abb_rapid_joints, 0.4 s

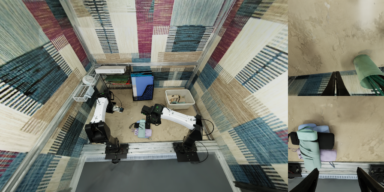R joints 63 100 95 -81 5 62, 169 -16 174, 10 2 -99, 1 -100 -2, 72. L joints 8 89 86 -83 0 112, 282 344 186, 6 1 -100, -97 23 -6, 0. Camera -112 59 889, 63 -1 -78, -2 -100 -1
T_ROB_R: MoveAbsJ [62.5,99.8,94.9,-80.9,5.2,61.8], vmax, fine, tool0;
T_ROB_R: g_MoveTo 71.7;
T_ROB_L: MoveAbsJ [8.0,88.5,86.0,-82.5,0.3,112.1], vmax, fine, tool0;
T_ROB_L: g_MoveTo 0.0;

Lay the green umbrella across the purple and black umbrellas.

T_ROB_R: MoveAbsJ [56.0,90.3,87.5,-80.5,6.2,48.9], vmax, fine, tool0;
T_ROB_R: g_MoveTo 71.9;
